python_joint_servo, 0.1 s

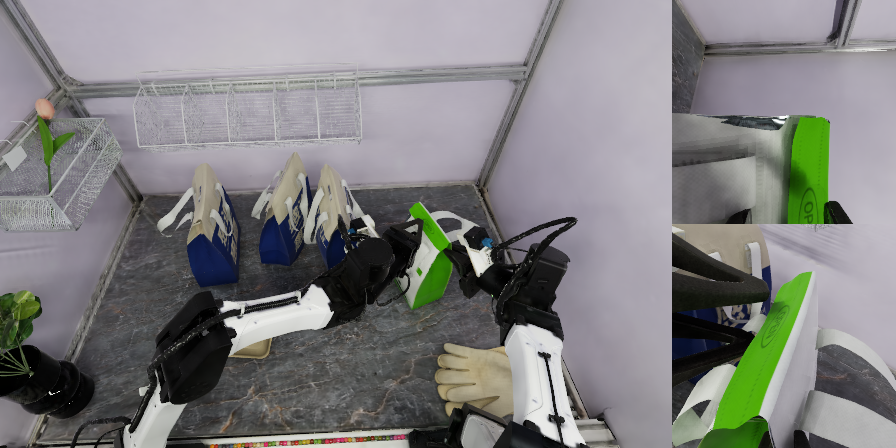R joints -27 60 38 -4 -56 -35, 322 -314 231, 83 50 -25, 55 -81 21, 8. L joints -62 127 99 25 -20 -88, 363 -245 251, 75 -66 -6, 2 -6 100, 39. Camera -88 -67 824, 64 -1 -77, -4 -100 -2
right.servo_j([-0.463, 1.052, 0.657, -0.065, -0.970, -0.608])
right.gripper.move(0.008)
left.servo_j([-1.079, 2.209, 1.727, 0.441, -0.355, -1.541])
left.gripper.move(0.039)

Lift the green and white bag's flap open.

right.servo_j([-0.467, 1.057, 0.658, -0.076, -0.953, -0.608])
right.gripper.move(0.007)
left.servo_j([-1.092, 2.168, 1.720, 0.407, -0.324, -1.552])
left.gripper.move(0.040)
